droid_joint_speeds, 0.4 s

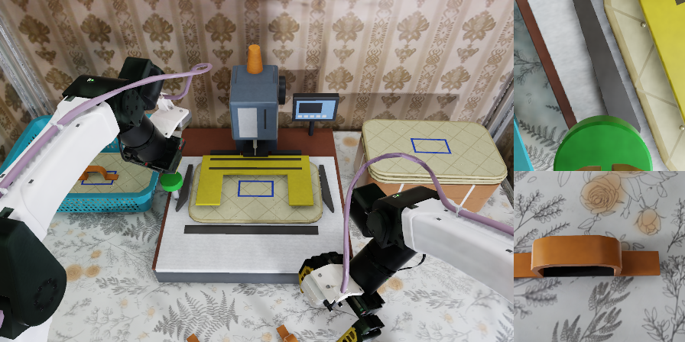R joints 20 104 70 -62 -40 -101, 238 -96 87, -32 57 -76, 87 50 1, 92. L joints -15 125 125 -68 3 8, 490 190 169, 34 -12 -93, -35 -94 0, 0. Camera 8 -4 704, 66 3 -75, 2 -100 -2

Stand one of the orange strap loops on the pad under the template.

[-0.01, -0.01, -0.01, 0.00, 0.00, 0.01, 0.00, 0.00, 0.00, 0.00, 0.00, 0.00, 0.00, 1.00]
